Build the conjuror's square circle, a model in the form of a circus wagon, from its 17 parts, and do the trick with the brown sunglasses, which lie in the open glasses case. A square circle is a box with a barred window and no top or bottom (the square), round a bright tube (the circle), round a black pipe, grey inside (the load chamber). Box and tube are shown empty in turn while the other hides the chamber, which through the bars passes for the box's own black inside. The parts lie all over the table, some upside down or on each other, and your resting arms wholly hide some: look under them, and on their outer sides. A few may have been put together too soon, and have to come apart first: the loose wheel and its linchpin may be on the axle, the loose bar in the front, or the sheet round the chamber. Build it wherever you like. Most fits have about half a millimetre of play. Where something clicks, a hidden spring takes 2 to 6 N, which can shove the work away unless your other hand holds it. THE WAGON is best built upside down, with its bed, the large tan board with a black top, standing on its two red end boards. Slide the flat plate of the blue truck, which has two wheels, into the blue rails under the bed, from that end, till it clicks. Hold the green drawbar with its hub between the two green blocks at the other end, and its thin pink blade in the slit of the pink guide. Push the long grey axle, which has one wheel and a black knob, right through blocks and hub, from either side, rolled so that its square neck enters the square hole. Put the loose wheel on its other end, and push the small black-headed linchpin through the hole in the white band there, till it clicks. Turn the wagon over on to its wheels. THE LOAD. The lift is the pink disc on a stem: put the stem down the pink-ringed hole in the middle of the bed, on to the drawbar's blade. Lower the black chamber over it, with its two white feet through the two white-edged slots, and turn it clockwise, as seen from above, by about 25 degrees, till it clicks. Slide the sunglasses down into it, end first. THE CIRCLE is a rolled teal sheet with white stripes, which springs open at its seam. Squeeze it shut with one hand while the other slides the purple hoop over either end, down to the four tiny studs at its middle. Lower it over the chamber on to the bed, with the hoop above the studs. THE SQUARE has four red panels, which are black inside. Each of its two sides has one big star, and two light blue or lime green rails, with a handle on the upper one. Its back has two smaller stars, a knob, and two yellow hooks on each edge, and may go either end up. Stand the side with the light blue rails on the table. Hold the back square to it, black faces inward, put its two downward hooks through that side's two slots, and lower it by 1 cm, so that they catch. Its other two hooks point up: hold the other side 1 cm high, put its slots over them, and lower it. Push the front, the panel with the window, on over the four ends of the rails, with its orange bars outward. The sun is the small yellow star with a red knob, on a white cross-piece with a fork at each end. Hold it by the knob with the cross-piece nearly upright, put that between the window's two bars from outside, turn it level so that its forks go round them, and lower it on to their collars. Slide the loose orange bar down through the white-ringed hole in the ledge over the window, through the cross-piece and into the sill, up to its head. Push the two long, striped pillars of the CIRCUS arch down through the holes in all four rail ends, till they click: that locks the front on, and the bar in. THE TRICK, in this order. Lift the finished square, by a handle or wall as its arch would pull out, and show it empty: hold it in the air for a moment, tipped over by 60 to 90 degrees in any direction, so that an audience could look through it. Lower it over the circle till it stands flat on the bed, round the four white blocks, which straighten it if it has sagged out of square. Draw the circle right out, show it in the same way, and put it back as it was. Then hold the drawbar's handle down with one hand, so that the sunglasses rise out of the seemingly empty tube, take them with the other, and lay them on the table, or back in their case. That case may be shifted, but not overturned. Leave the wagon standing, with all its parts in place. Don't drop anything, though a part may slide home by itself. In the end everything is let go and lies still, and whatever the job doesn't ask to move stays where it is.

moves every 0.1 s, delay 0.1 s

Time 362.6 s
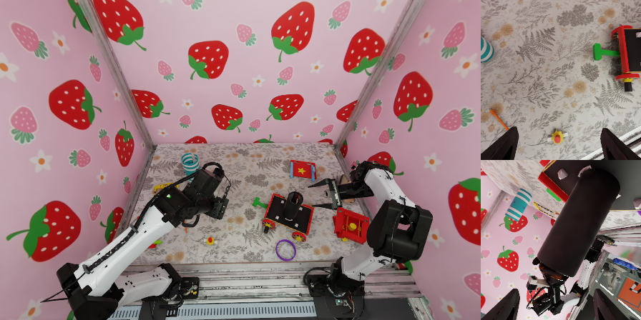C548 R576662353410544508516549415070 L485655343524581553591502458076

R507499500519492490500 L470516506498507500500
R507499501520492490500 L470516506499507500500
R507499501521492489500 L470516506499508500500
R507499502521492489500 L471516505499508500500
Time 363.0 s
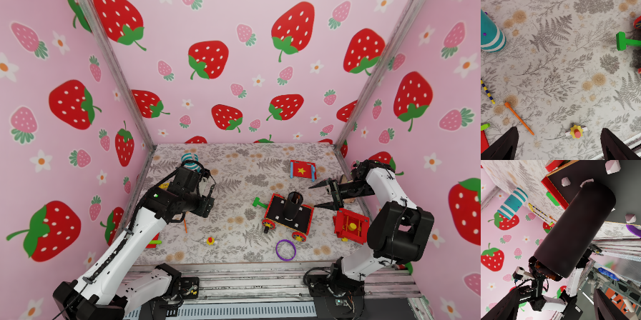C548 R577663352413549507527558423070 L472661346521584550591501459076

R508499503521492489500 L471515506499509500500
R509500506522491488500 L471516506499509500500
R509501507523491488500 L472517506499509500500
R509501507525490487500 L486514503499509500500
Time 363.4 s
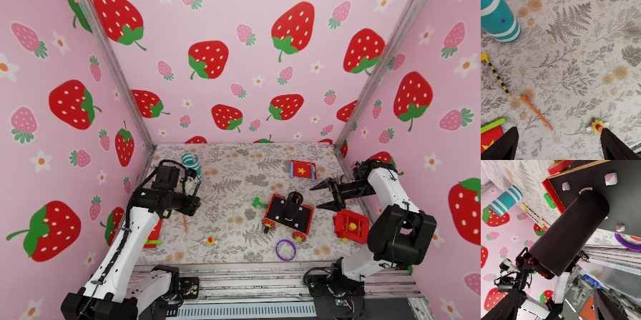C548 R579663351417556506539564434070 L457666349520586547591502459076

R510501508527489485500 L499508501501509499500
R511501509530487484500 L507503499502508498500
R512501511531486483500 L506502499502506498500
R512502513532486483500 L505503499501504498500
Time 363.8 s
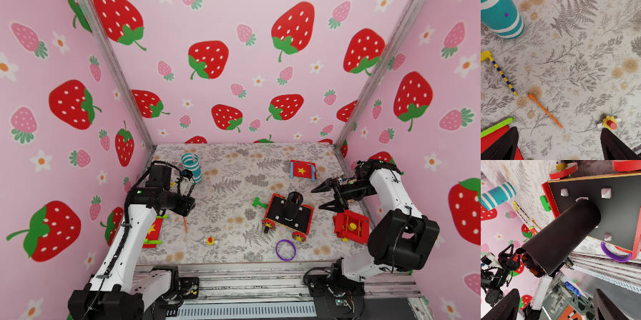C548 R580663350422562507550569447070 L456667349521586546589502455076

R513502514532486482500 L505503499501503498500
R513502514532485482500 L504502499501502498500
R512502514531485481500 L503499500
R512503514530484481500 L501498500
